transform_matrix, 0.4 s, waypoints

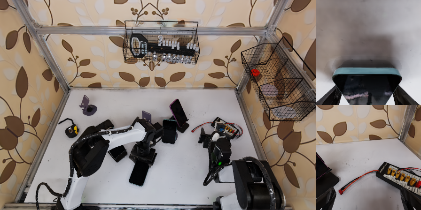R 356 -314 101, 97 -8 -23, -10 -99 -5, 93. L 225 29 15, -21 7 -97, -28 -96 -1, 71. Camera -121 -51 883, 63 1 -77, 1 -100 0
right matrix: 0.225 -0.097 0.969 0.356 -0.067 -0.994 -0.084 -0.314 0.972 -0.046 -0.230 0.101; gripper: 0.093
left matrix: 0.937 -0.275 -0.214 0.225 -0.266 -0.961 0.073 0.029 -0.226 -0.012 -0.974 0.015; gripper: 0.071

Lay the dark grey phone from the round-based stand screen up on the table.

right matrix: 0.224 -0.097 0.970 0.356 -0.067 -0.994 -0.084 -0.314 0.972 -0.046 -0.230 0.101
left matrix: 0.937 -0.275 -0.214 0.226 -0.267 -0.961 0.066 0.029 -0.224 -0.004 -0.975 0.017; gripper: 0.093
